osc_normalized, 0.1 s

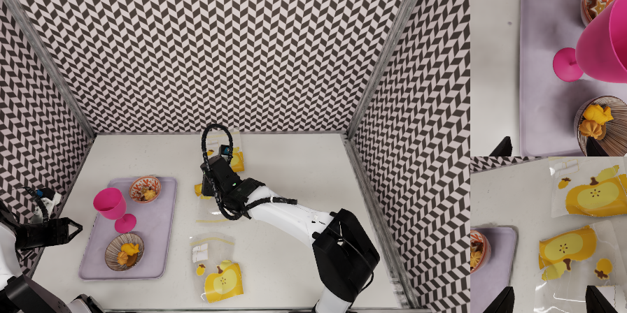R 374 -1 178, 70 29 -65, 12 -95 -30, 54. L 218 405 159, 49 -21 -84, 1 -97 25, 59. Camera -102 -70 868, 64 1 -77, 0 -100 -1

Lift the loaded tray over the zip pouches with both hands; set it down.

[-0.029, 0.067, -0.050, 0.022, 0.043, 0.008, 0.02, 0.040, 0.029, -0.043, -0.030, 0.043, -0.012, -0.07]
